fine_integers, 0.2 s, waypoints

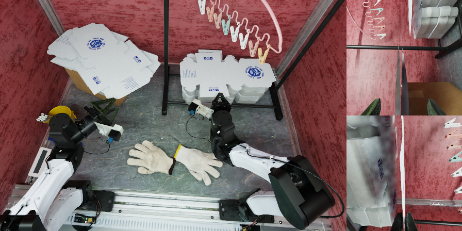R 384 -185 215, 99 -11 -6, 6 2 100, 2. L 296 210 240, 78 -62 -3, -4 0 -100, 53. Camera -88 -23 853, 50 2 -86, 6 -100 1
38359,-18524,21488,12870,11847,10815,155,29606,21041,23981,-8556,17112,-16760,5340

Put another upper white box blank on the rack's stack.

41449,-18535,21714,13469,11519,10497,0,31381,20252,25146,-8178,16548,-16617,5404
